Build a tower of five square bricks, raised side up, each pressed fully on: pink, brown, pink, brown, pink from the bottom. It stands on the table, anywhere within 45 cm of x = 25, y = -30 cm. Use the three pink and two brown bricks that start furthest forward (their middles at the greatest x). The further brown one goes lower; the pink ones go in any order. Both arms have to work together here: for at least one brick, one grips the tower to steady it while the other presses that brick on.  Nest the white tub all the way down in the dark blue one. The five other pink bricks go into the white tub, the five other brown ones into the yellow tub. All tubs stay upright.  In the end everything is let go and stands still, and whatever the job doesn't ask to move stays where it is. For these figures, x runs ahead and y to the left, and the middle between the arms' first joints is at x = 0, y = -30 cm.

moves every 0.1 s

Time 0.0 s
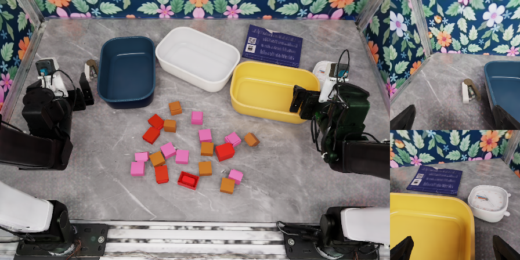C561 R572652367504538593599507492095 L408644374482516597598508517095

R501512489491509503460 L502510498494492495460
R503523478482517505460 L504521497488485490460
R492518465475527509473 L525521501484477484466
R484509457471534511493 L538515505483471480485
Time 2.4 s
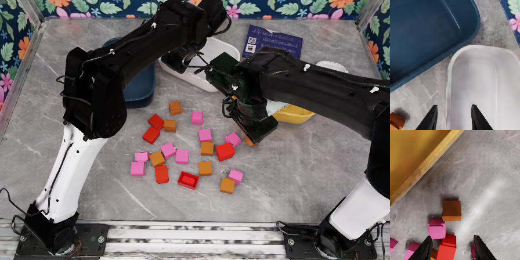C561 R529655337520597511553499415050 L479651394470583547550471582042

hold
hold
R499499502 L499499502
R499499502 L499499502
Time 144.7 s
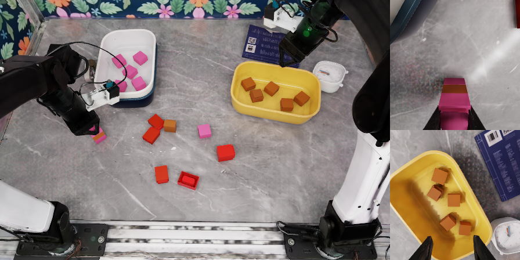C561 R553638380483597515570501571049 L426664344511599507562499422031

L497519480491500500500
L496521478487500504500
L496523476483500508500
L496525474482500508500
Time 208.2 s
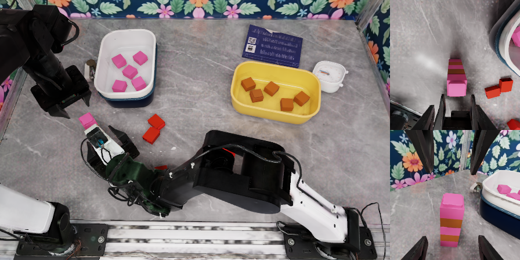C561 R432654335438512577577492563061 L424638345501600507579495561049

R505432492500501506500 L501447502515500498500
R504447497500501506500 L501461503512500499500
R503474499499501503500 L501480502506500499500
R502491499 L501490504
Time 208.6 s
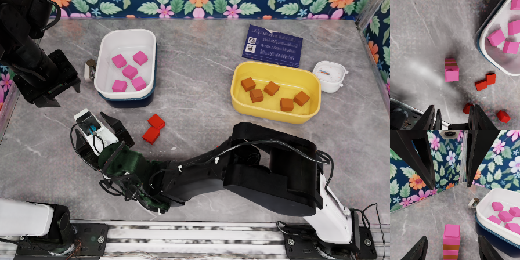C561 R433638334437508577577495563061 L424627344502598518579488560049

R501495499 L501494505
R501491499499501504500 L501494506
R500489499499501505500 L501494507503500499500
R500489499499501505500 L501494507503500499500
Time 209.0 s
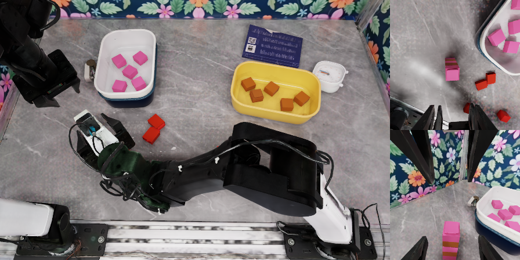C561 R433640334438510577577493563061 L424626344502598518579488560049

R500489499499501505500 L501495506
R500489499499501505500 L502498504
R500490498500501504500 L502500503
R499492498500500504500 L501501503
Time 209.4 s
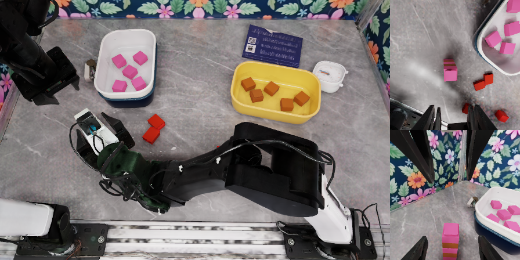C561 R433638334438509578578495562061 L424625345502598519579487559049

R499494499 L501501503
R499496500 L501501502
R499497500 L502501501
hold
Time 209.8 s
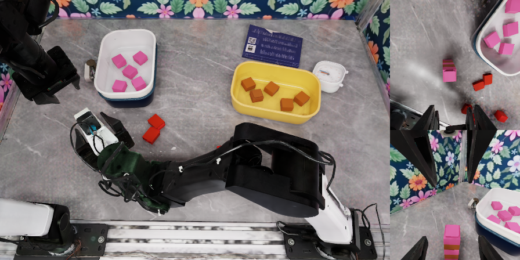C561 R433637334438508578578497562061 L424625345502598520579486559049

hold
hold
hold
hold
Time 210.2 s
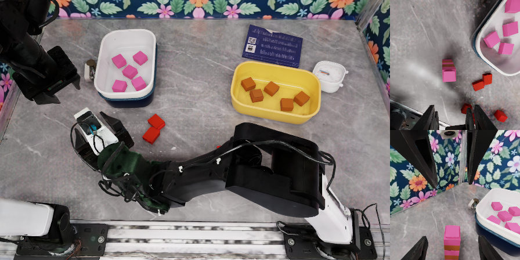C561 R433637334438507578578497562061 L424625345503598520579486559049

hold
hold
hold
hold
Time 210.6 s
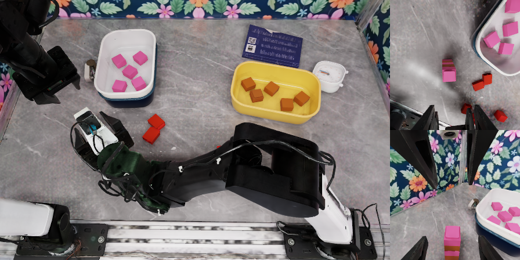C561 R433637334438507578578497562061 L424625345503598520579486559049

hold
hold
hold
hold
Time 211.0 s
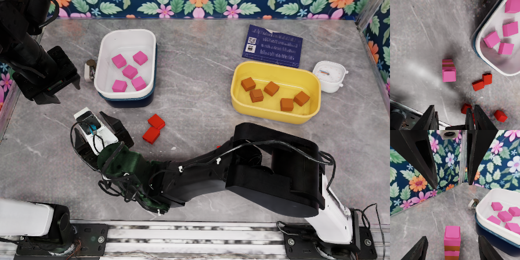C561 R433637334438507578578497562061 L424625345503598520579486559049

hold
hold
hold
hold
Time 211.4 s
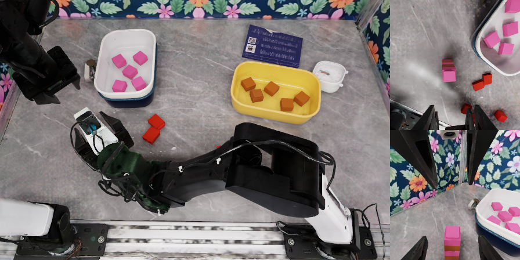C561 R433637334438507578578497562061 L424625345503598520579486559049

done
